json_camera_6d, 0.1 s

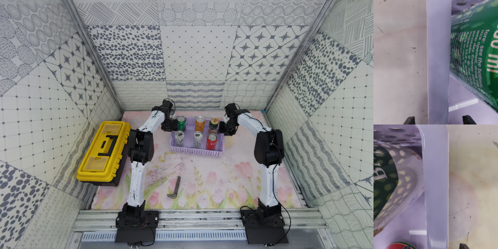R 232 58 1008, -23 45 86, 96 26 12, 38. L -85 37 1025, 28 44 86, 96 -7 -28, 38. Camera 888, 0 -63 -78
{"right": {"position": [0.232, 0.058, 1.008], "rotation": [0.174, -0.851, 0.496, 0.957, 0.264, 0.117], "gripper": 0.038}, "left": {"position": [-0.085, 0.037, 1.025], "rotation": [0.065, -0.897, 0.437, 0.958, -0.067, -0.280], "gripper": 0.038}}

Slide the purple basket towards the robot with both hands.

{"right": {"position": [0.234, 0.059, 1.009], "rotation": [0.174, -0.851, 0.496, 0.957, 0.264, 0.117], "gripper": 0.029}, "left": {"position": [-0.087, 0.036, 1.025], "rotation": [0.067, -0.898, 0.435, 0.960, -0.061, -0.273], "gripper": 0.029}}
